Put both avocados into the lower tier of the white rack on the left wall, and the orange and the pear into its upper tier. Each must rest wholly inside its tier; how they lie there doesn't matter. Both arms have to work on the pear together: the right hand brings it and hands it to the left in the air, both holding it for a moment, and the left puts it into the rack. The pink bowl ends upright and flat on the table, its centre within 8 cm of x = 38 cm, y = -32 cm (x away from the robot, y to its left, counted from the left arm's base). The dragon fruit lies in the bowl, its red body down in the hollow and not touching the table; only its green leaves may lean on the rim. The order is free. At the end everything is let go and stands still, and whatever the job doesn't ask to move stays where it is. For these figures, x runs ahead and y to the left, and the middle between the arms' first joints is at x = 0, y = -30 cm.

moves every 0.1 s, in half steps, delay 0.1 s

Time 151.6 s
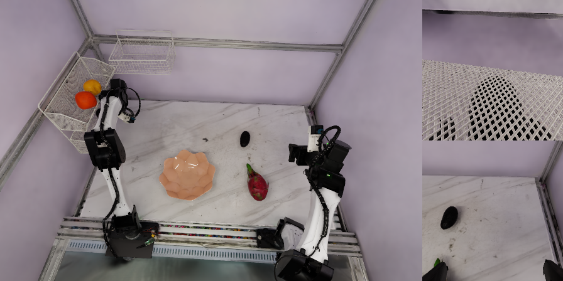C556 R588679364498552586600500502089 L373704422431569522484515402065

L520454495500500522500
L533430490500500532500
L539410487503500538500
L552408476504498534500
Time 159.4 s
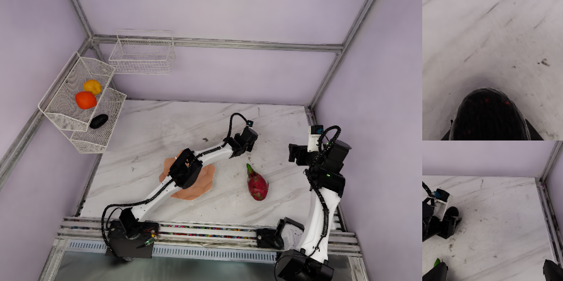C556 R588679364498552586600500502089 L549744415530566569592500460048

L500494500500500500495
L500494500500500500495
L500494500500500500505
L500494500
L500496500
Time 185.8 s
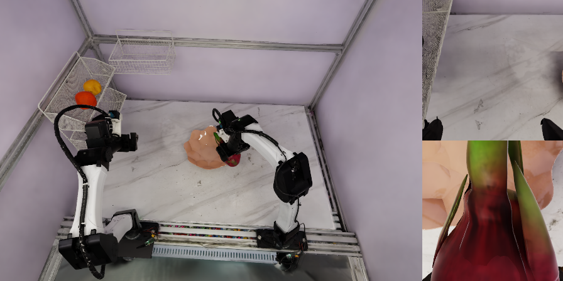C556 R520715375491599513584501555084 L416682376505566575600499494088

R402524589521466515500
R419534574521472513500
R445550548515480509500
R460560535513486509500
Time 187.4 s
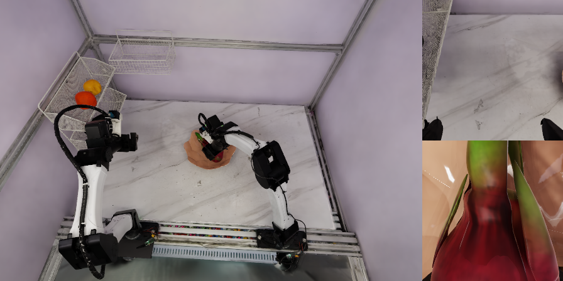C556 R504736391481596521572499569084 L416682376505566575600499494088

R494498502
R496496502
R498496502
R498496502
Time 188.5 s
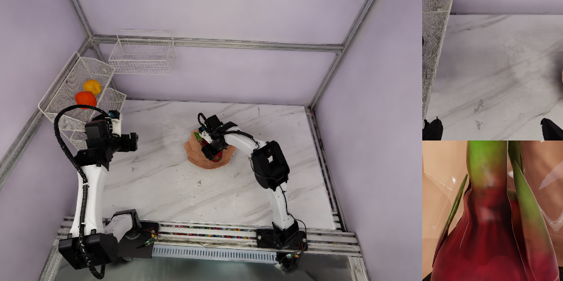C556 R503736391480596521571499570084 L416682376505566575600499494088

hold
R502498500500500500514
R502498500500500500510
R502498500500500500507
R502496500
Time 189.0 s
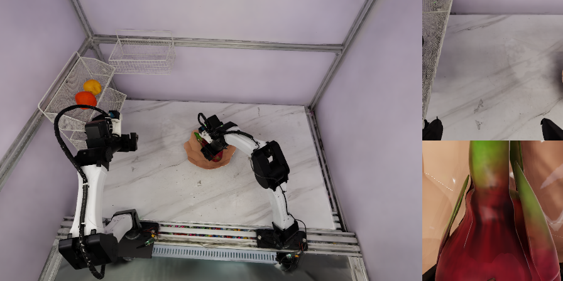C556 R503736391480596521571499570092 L416682376505566575600499494088

R508476493
R511456489
R519424481
R524394476
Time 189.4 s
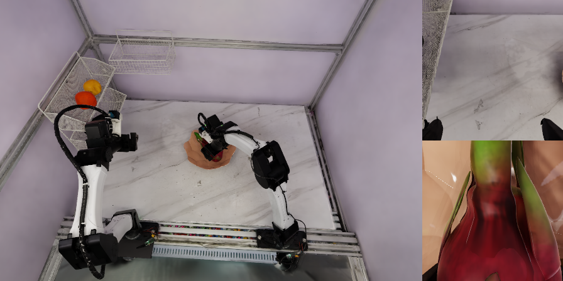C556 R503735390481596520571500570092 L416682376505566575600499494088

R534372465
R541366457
R550390440
R555416430
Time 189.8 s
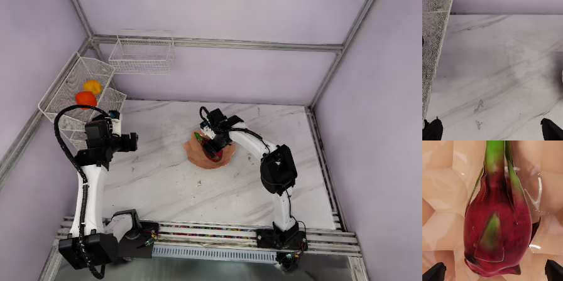C556 R506719386479595522571499570092 L416682376505566575600499494088

R554448436
R548472442496502496500
R535490463496502496500
R526498478
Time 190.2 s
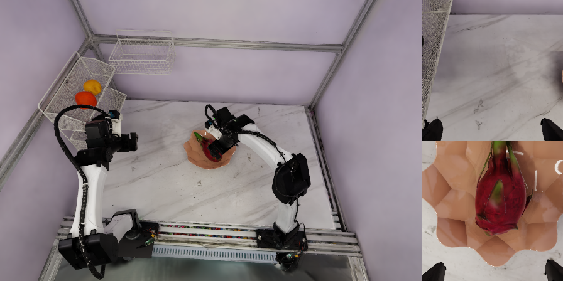C556 R511710378479595522571499571092 L416682376505566575600499494088

R519498487
R517496489
R517496489
R517496491
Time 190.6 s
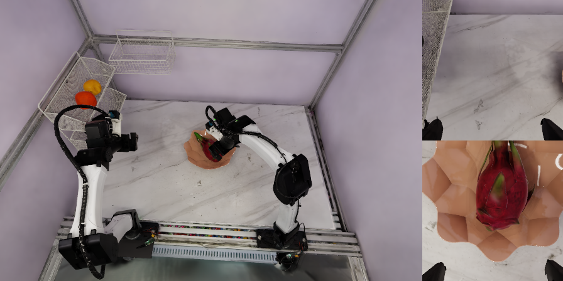C556 R512710377479595521571499571092 L416682376505566575600499494088

R516494493
R512494497
R506496498
hold
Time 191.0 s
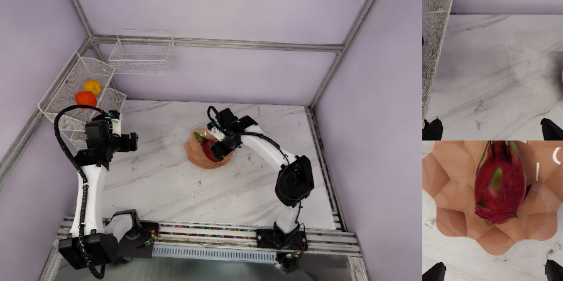C556 R514709376480596521571499570092 L416682376505566575600499494088

hold
hold
hold
hold
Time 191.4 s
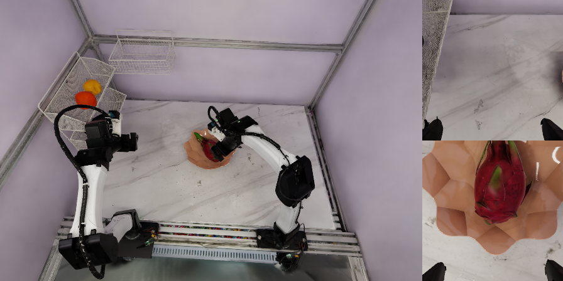C556 R514709376480596521571500570092 L416682376505566575600499494088

hold
hold
hold
hold
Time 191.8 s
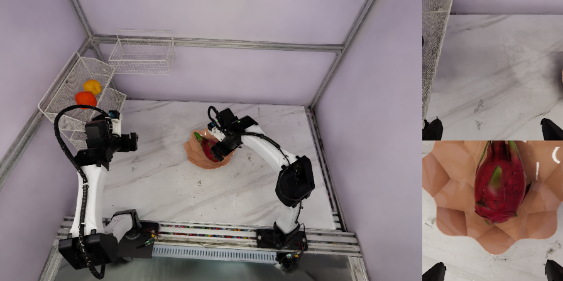C556 R514709376480596521571500570092 L416682376505566575600499494088

hold
hold
hold
hold
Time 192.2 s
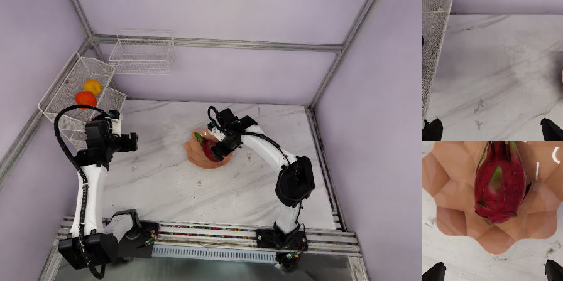C556 R514709376480596521571500570092 L416682376505566575600499494088

done
